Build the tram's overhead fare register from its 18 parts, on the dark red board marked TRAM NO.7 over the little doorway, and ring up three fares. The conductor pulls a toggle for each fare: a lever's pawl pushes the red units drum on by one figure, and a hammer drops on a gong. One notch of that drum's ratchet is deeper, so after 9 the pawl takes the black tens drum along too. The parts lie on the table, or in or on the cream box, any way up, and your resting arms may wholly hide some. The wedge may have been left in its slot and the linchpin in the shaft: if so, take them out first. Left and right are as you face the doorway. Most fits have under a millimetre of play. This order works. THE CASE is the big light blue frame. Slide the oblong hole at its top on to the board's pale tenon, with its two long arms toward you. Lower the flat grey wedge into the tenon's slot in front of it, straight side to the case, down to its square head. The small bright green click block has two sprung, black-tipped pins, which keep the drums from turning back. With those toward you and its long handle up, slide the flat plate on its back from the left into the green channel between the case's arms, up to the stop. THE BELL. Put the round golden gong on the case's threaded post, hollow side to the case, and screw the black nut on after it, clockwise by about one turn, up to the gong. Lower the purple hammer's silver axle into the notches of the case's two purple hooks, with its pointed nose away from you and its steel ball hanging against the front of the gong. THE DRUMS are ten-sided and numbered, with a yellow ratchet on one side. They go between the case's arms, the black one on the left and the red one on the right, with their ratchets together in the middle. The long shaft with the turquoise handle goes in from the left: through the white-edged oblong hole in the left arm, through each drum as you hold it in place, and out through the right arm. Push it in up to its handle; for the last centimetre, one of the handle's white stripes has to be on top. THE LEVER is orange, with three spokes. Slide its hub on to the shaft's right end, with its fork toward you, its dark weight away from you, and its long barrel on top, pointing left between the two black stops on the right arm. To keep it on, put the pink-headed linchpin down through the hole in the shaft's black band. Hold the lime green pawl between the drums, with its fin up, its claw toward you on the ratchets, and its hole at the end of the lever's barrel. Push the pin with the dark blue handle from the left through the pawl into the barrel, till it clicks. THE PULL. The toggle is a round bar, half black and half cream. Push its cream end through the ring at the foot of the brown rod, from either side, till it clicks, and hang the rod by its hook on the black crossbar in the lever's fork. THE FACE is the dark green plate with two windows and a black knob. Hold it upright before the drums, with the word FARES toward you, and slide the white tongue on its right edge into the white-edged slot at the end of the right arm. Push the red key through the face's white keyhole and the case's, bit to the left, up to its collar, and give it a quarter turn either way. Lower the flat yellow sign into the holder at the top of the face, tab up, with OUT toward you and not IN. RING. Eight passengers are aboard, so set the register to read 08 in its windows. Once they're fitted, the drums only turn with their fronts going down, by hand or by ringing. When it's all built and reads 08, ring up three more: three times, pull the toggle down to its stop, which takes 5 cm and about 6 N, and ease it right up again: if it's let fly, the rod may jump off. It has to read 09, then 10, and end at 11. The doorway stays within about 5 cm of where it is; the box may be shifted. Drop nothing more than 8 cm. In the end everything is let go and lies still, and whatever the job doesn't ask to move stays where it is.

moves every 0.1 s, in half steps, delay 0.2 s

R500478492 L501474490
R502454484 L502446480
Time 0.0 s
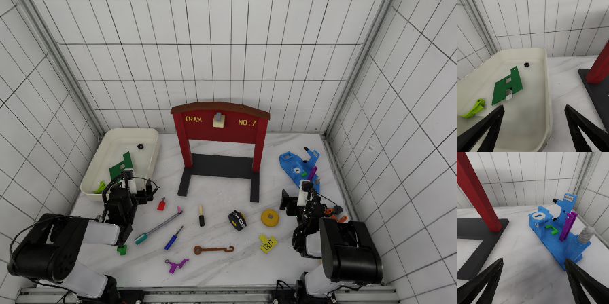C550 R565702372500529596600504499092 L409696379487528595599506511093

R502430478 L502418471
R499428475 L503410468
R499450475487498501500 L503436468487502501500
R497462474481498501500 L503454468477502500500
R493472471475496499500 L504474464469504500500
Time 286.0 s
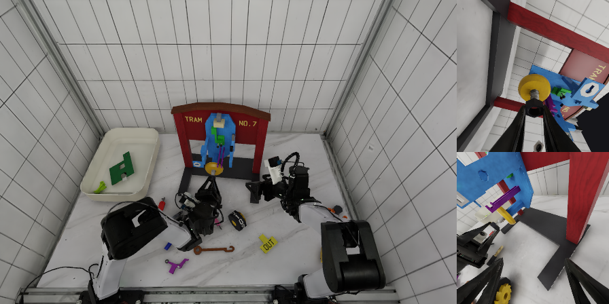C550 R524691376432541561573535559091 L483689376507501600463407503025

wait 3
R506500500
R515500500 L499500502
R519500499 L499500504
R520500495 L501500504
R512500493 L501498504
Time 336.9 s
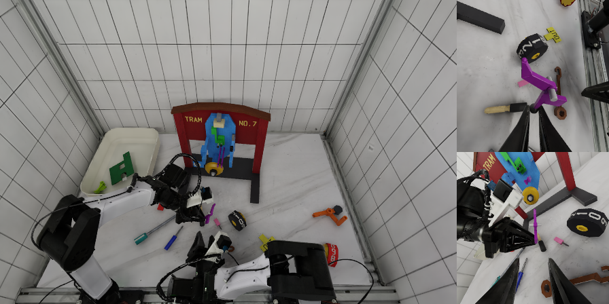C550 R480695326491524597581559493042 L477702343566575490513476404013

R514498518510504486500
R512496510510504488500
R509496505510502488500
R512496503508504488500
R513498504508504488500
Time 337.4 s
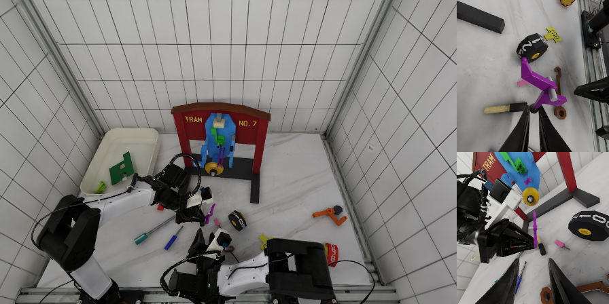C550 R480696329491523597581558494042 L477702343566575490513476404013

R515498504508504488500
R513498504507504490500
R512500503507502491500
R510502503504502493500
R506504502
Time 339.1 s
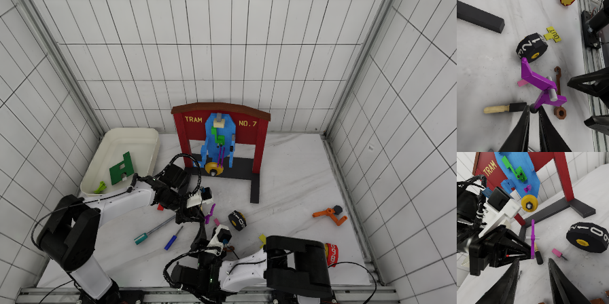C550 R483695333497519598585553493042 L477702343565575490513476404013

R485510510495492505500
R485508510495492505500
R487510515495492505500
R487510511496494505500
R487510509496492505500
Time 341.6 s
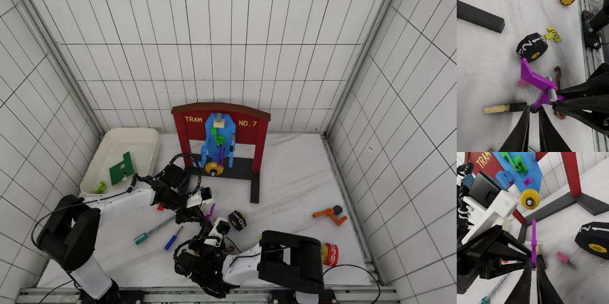C550 R481698339493521598584555494005 L477702343565575490513476404013

hold
hold
hold
hold
L501500498500500500514
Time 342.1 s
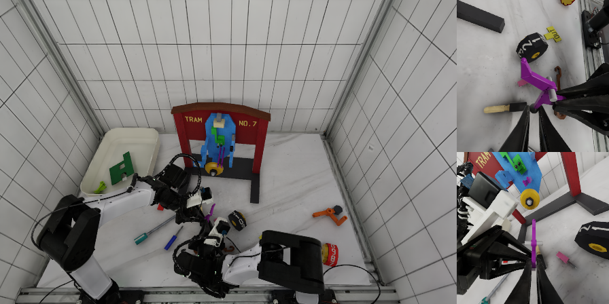C550 R481698339493521597584555494005 L477702343565575490513476404013

L500500500500500500512
L500500500500500500510
R498494499
R496494499
R496494501
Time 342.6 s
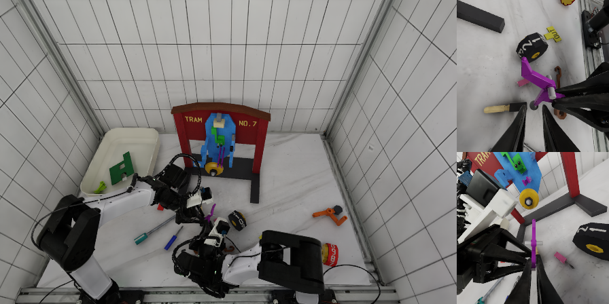C550 R481698339494522597585552494005 L477702343565575490513476404024

R496494501
R496496501
R496496499
R496496499
hold
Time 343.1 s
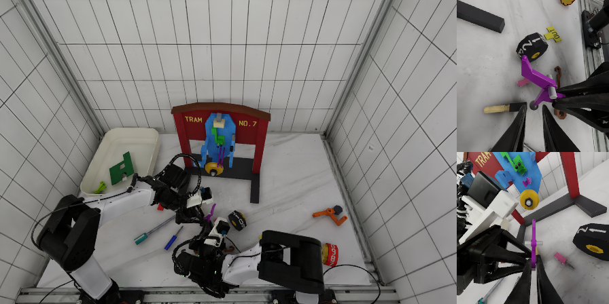C550 R481698339494521598585552494005 L477702343565575490513476404024

hold
L481478503
L461454506502498499500
L460450508
L465442521511488489500
L471446531519478483500
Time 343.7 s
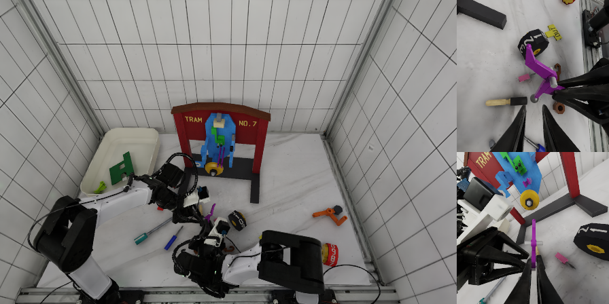C550 R481697339494521598584553494005 L473701344565576491516475405024

L474452549521470477500
L483454562524464473500
R500484515498500493495 L495456584525466472500
R498468531496500484495 L500458596525468472500
R497462532495500480495 L504460588522474475500
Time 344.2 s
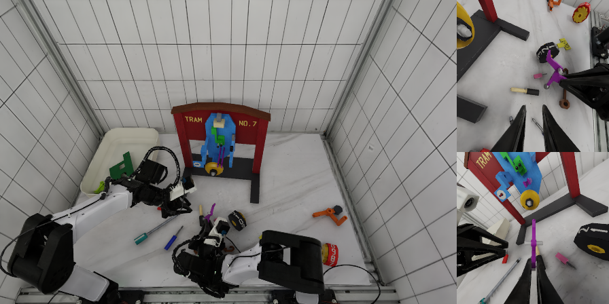C550 R481697339494521598584553494005 L465693350570570511530484406024

R499452541492498469495 L504468588519478476500
R500452544487496457495 L505482587517482478500
R501460540487496457495 L504494576511486482500
R507460543484494452495 L514500562510490486500
R514462546480492447495 L525500551510496488500
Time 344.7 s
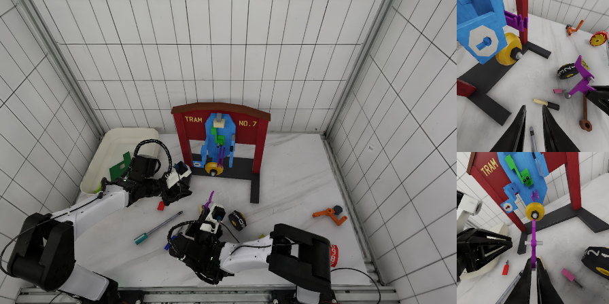C550 R480687347500522598588546490005 L464688365575559531545490411024

R515474537482492453495 L526496540509498490500
R524472542480492453495 L521496531508500492500
R531476544479492450495 L516488523508500494500
R525486536481492457495 L515486521508502494500
R530492542482492466495 L514488516505502495500
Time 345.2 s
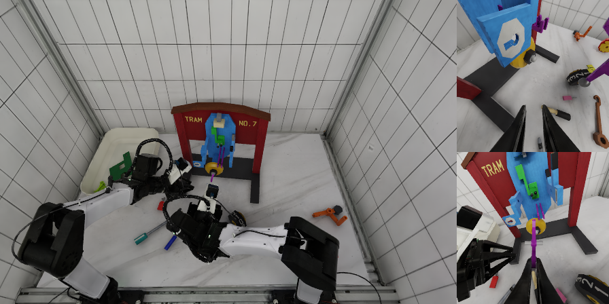C550 R482678355506526596595527487005 L465691371575556535548489413024

R527504537485490471495 L512490516505502495500
R525506538486488475495 L511490511505502497500
R518508540490490483495 L509492507
R505508533492490492495 L507492504
R496510528495490496495 L504498501
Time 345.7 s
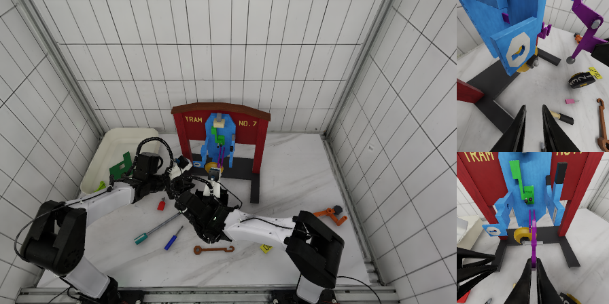C550 R490676366513532594599504485005 L466689373576554536548491413024

R492512523496490499495
R490514520496492499495
R490520520496492499495
R490524520494492498495
R492526523494492498495
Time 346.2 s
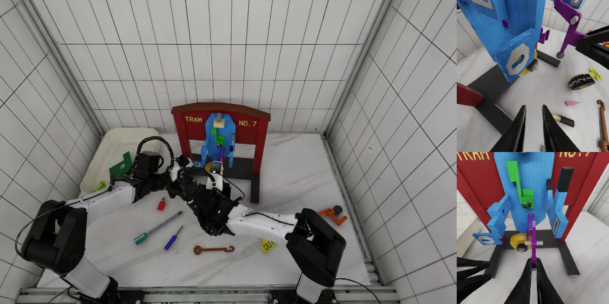C550 R491675370513532594599502486005 L467688374577553537548492412024

R490528520494492498495
R490526514496492499495
R487524509496494499495
R488524505494494498495
R491526504495494496495
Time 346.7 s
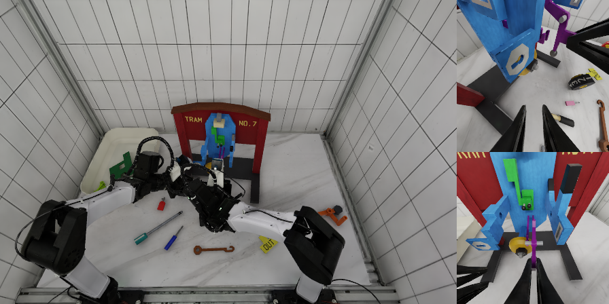C550 R492675373512533594599502486005 L467688374577553537548492412024

R491524504495494496495
R491522504494494498495
R493520502494494498495
R496514501
R500508500
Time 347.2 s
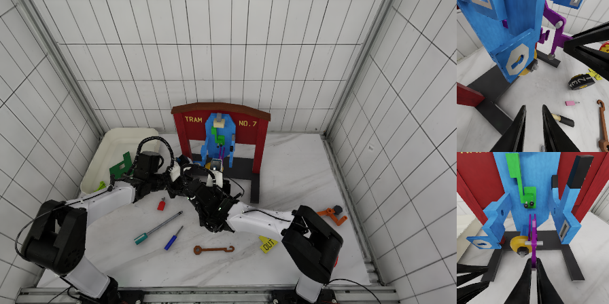C550 R491677374511534594599502488005 L467688374577553537548492412024

R500506500
R502506501
hold
hold
hold
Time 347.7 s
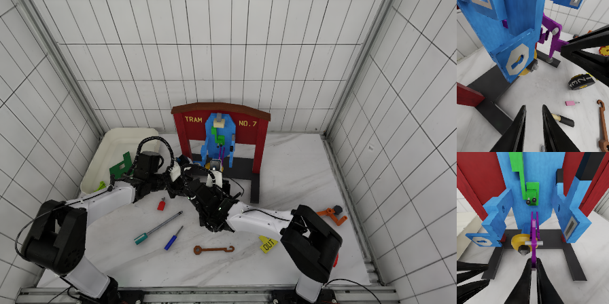C550 R490678374509535593599502490005 L467688374577553537548492412024

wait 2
R502500501
R501500504502500499495
R503500505
R502500507505498497495
R501498504
R499496504
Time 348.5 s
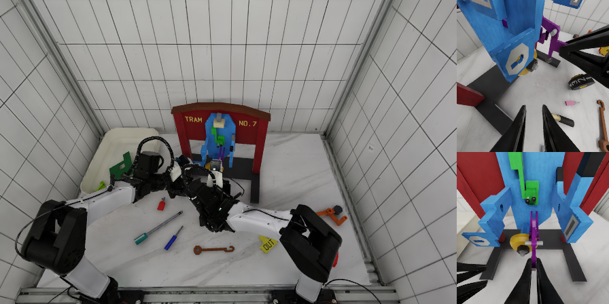C550 R490679374509535593599501490005 L467689374577553536548492412024

R497494503
R498494501
hold
hold
hold
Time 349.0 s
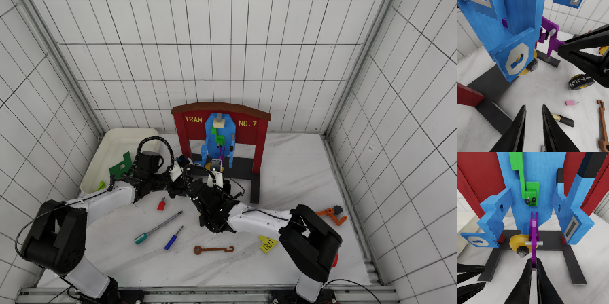C550 R491679375509533594600500491005 L467689374577553536548491412024

R499498502
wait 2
R499500502
R499500504
R499500504
R499498504
R499498504
R499496504
R498496506
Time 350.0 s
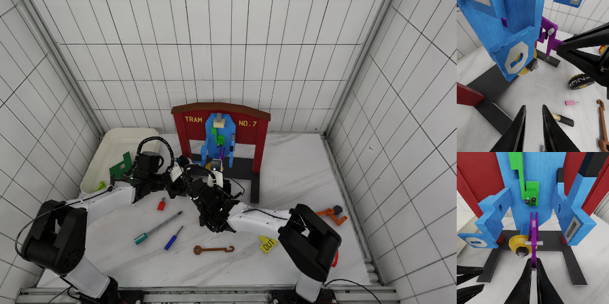C550 R491679375509533594600500490005 L467689374577553536548491412024

R497498503
R497498503
R496496505
R496496505
R497496510
R498494514499500504495
R497494520
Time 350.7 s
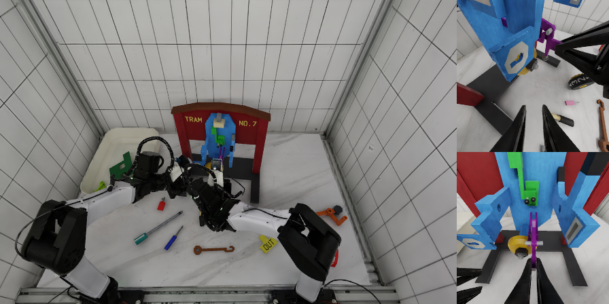C550 R491679376509533594600499490005 L467689374577553536548491412024

R500494523
R498496514
R496496507
R495494503
R495492503
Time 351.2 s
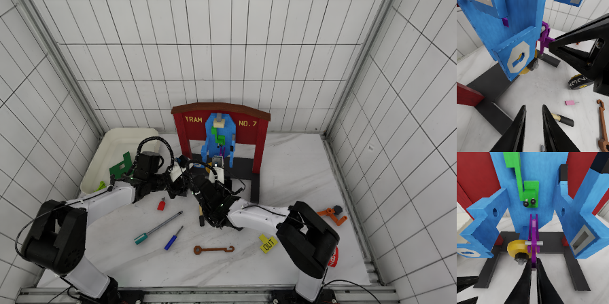C550 R492680379509534594599500490005 L467689374577553536548491412024

R497492503
R497492503
R497494503
R498496501
hold
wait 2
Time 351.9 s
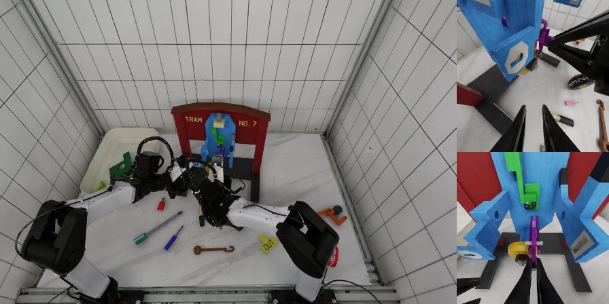C550 R491679379509534594600501490005 L467689374577553536548491412024

hold
R500502500
R500502500
R500504500
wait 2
R502502501
R502504501
R502504501
R502504501
R502506501
R502506501
R502506501
R502508499
R502508499
R501510498
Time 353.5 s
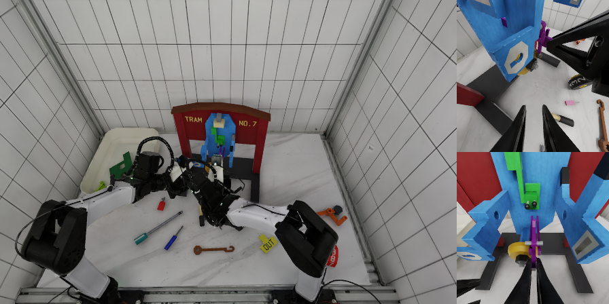C550 R491679380509533594600502490005 L467689374577553536548491412024

R501510498
R501510498
R502512499
R502514499
R502516499
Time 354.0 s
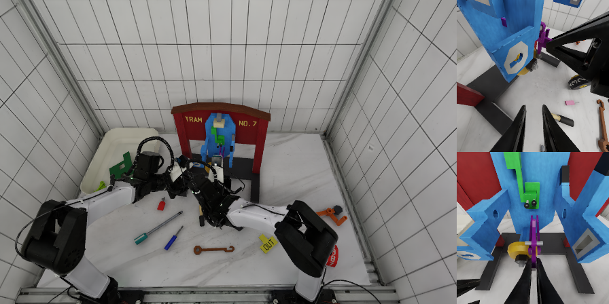C550 R491680380509533594600502490005 L467689374577553536548491412024

R501512498
R501512498
R501512498
R501512498
R501512498
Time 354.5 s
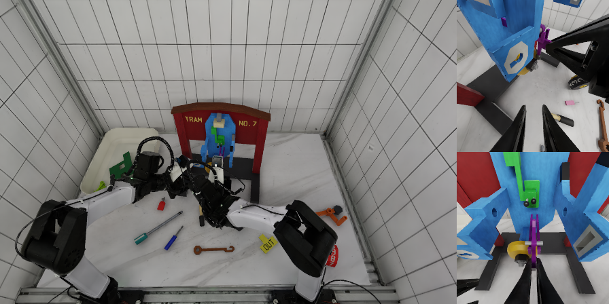C550 R491680380508533594599503490005 L467689374577553536548491412024

R501512498
R501512498
R502510499
R501510498
R501510498495500495495
R501510498495500495495
R501510498
R501508498
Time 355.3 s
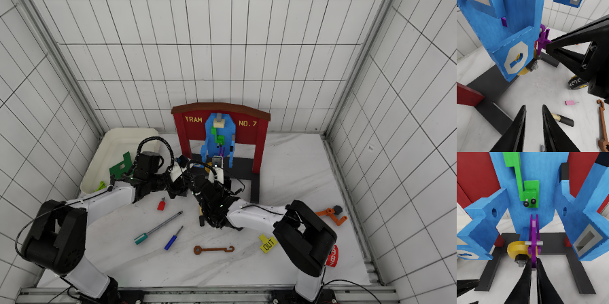C550 R491680380509532594599503490005 L467689374577553536548491412024

R502506501
hold
hold
R502498501500500500525
R502498501500500500525
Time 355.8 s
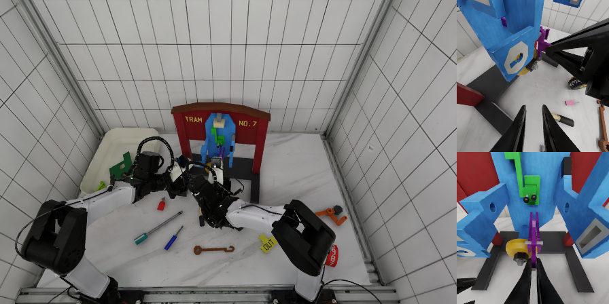C550 R491682380510533594599500490005 L467689374577553536548491412024

R502496501501500502519
R498486499505500505500
R498482501507500506500
R498482501507502506500
R498482501507502506500
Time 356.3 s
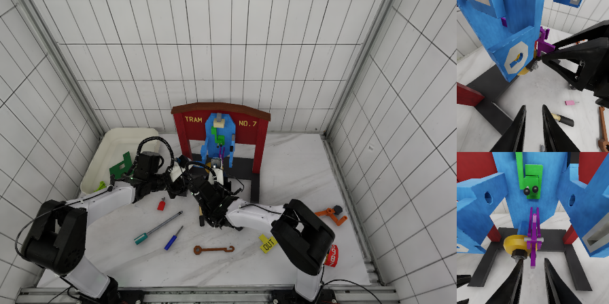C550 R491684379510536593600497491029 L467689374577553536548491412024

R500484500505502505500
R500486500505502504500
R501488498
R501490498
R502492499
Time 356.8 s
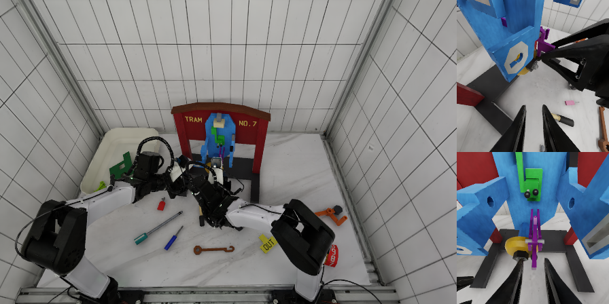C550 R491683380509535593600499491029 L467689374577553536548491412024

R504494499
R504494499
R502494499
R501494498
hold
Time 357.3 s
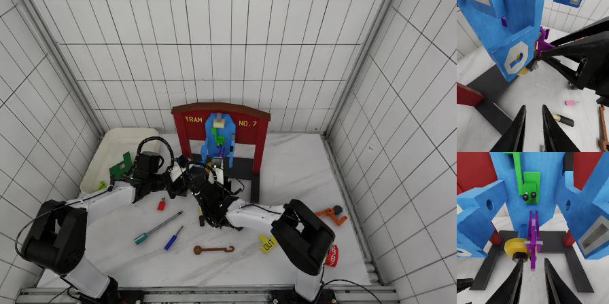C550 R491682380510534594599500490029 L467689374577553536548491412024

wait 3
R496494486 L476496495500498500500
R492486475498498499500 L453494489501496502500
R492484462 L429498478500496506500
R493484459 L414494474504494509500
R499494466 L428490476507498510500
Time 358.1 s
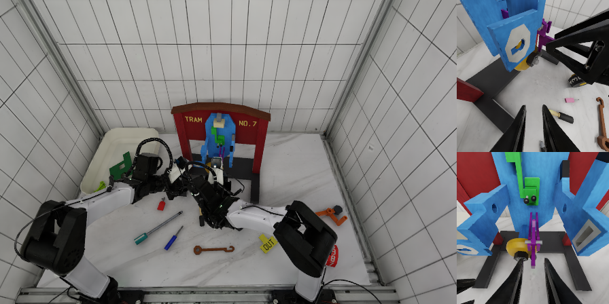C550 R491680378509533594600500490029 L463691372575555536549490413024

R504502470494498492500 L432496469506500510500
R506508471491496487500 L430504462503500511500
R505506468490494483500 L419508457503498513500
R503504474491496487500 L441500465504500509500
R504506478490494483500 L446500462504502509500
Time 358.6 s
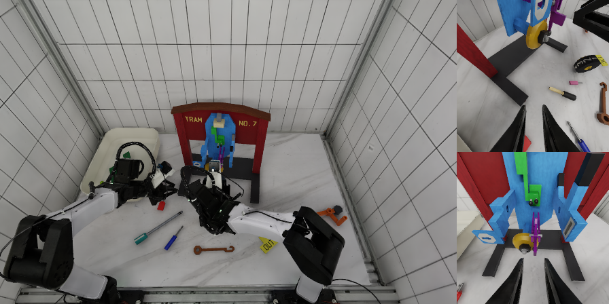C550 R490677372507534594600499493029 L448692368569560540554494416024

R505508481489492478500 L444504455502502509500
R503504480490490476500 L432508448501500511500
R502502478488486476500 L429508441501500511500
R502502480487484473500 L435508434501502511500
R502504480485482473500 L437512428499502510500
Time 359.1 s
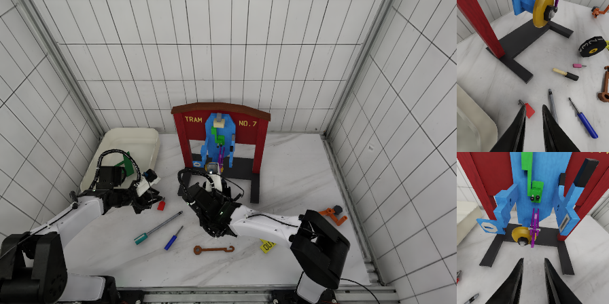C550 R491677368507537592599490496029 L434695361563565543558498419024

R498506485486484477500 L461506446498504506500
R496508486486484477500 L466508443498504506500
R497508487486482477500 L466510435496504505500
R498504485484482475500 L454514421496500505500
R497500489488484482500 L470508438
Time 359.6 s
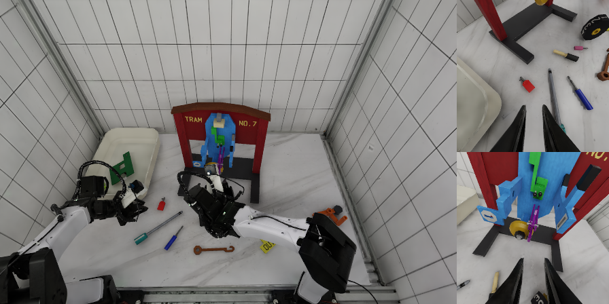C550 R493677365507542591597477503029 L423697352557569544560501420024

R497500489487482480500 L479512434497504503500
R497502487486480477500 L481516426495504503500
R500502485484478475500 L476520416
R503502482481476470500 L481526412496500501500
R505504481478472467500 L492532410494502498500
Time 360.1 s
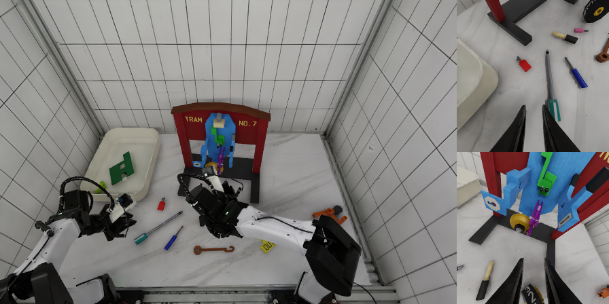C550 R494677363505546589594467511029 L415701342553572545563502422024

R502504484480476474500 L505524431497504497500
R505504483479474471500 L509522446497504497500
R509506482478470467500 L512524458
R514508479475466462500 L509518467
R517508478476462460500 L510508480
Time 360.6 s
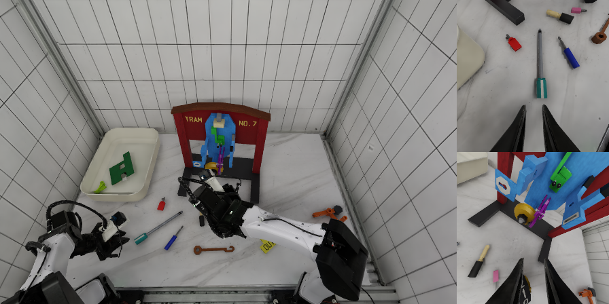C550 R496677360502554584583452528029 L411708328549575544565502424024

R517512476474460460500 L509496490
R518514474474458460500 L508494492
R518518472472456459500 L508494492
R519520470472456459500 L508494492
R519522468471454461500 L508494494
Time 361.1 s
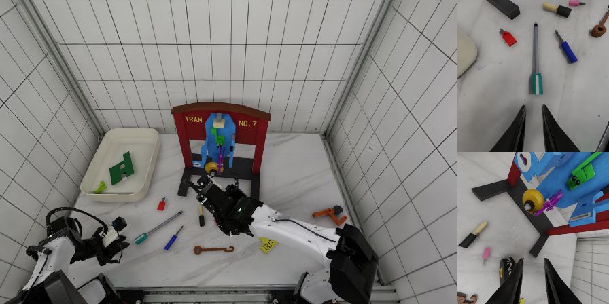C550 R501678356499563577563440549029 L411710325550575543564502423024

R519524468471452463500 L507496496
R519524468470452465500 L505498497
R520528466470450465500
R518532464470448465500
R519532462470446467500
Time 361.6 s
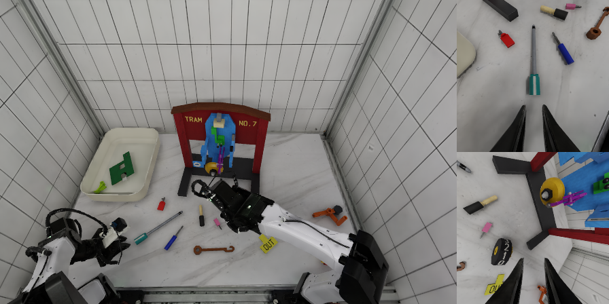C550 R505679352496573568535437569029 L412709324551575543564501423024

R519534462469446469500
R520538460469446471500
R518542459468444472500
R516544457468442472500
R514542458469440477500
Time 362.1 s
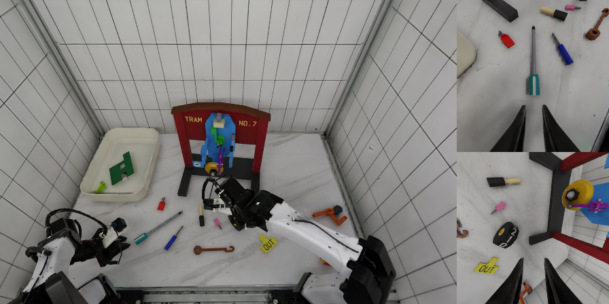C550 R509682348493582557503443582029 L412709324551574543564500423024

R509542459470440479500
R508542463471442484500
R504540464473442486500
R502540469474446489500
R499540473475450491500
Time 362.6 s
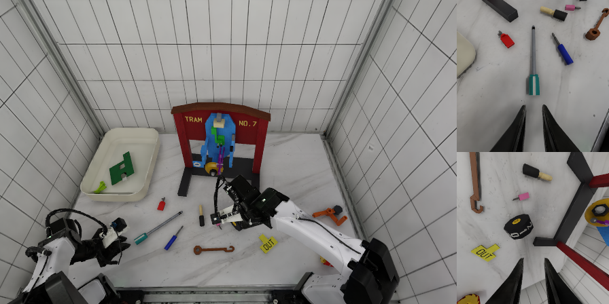C550 R512687345489589544471454584029 L412709324551574543564500423024

R496542476477456494500
R495546480479462494500
R493544481478468496500
R491542487482474497500
R490538493484478500500
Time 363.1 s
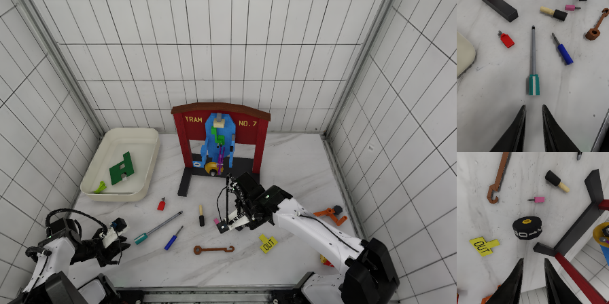C550 R513691344484592535450462578029 L412709324551574543564500423024

R490538493484480500500
R491538493484482500500
R492532492485486500500
R493526488485490500500
R494524486487492501500
